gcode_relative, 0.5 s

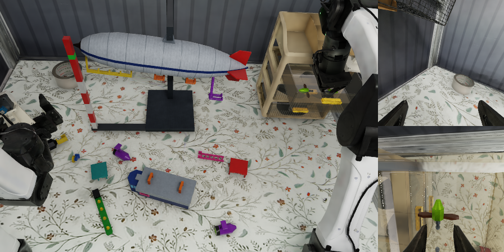R 416 -407 187, 9 -27 -96, -99 2 -10, 31. L 376 368 152, 90 44 3, 42 -89 19, 88. Camera -122 2 696, 63 -6 -78, -4 -100 5

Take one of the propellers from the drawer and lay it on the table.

T1 G91 G1 X-0.5 Y0.2 Z-0.5 A0.0 B0.0 C0.0 S30.1
